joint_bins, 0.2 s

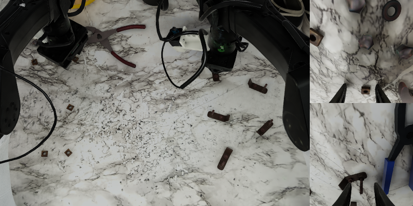R joints 24 132 109 -67 0 -50, 404 -119 33, 0 -1 -100, 97 -26 0, 34. L joints -11 131 103 -64 0 -70, 423 227 14, -3 1 -100, 86 -50 -3, 44. Camera -1 9 858, 35 2 -94, 1 -100 -1

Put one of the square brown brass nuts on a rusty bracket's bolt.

128 128 128 128 128 128 101 128 128 128 128 130 128 125
